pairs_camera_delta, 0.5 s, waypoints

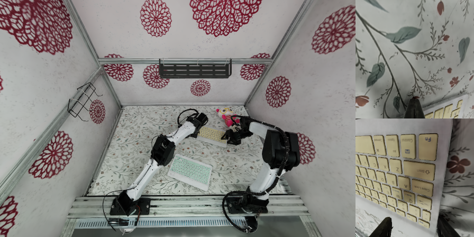R 343 156 876, -46 44 77, 82 55 18, 51. L 115 104 935, 3 26 96, 29 -93 24, 0. Camera 798, 0 -64 -77

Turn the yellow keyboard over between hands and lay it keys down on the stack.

R: position x=-17 y=-28 z=-24 rotation rx=+4.1 ry=-10.4 rz=+9.7 grip=-1 | L: position x=+26 y=+15 z=+3 rotation rx=-1.0 ry=+4.5 rz=+0.1
